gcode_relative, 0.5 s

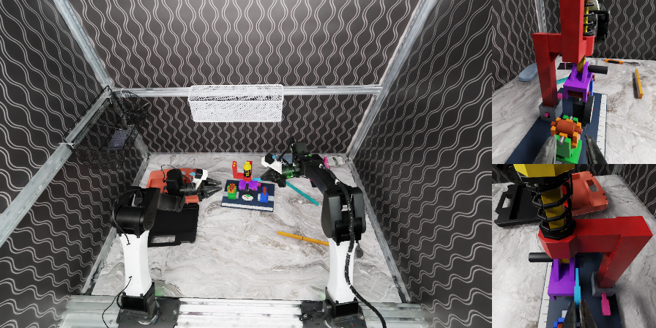R 462 -88 160, 8 87 -48, 99 -10 -1, 5. L 446 109 119, 18 -98 -6, -98 -18 1, 28. Camera -82 -44 870, 66 4 -75, 3 -100 -3

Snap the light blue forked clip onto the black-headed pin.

T1 G91 G1 X-0.4 Y6.4 Z-2.2 A0.2 B-0.1 C0.2 S0.0
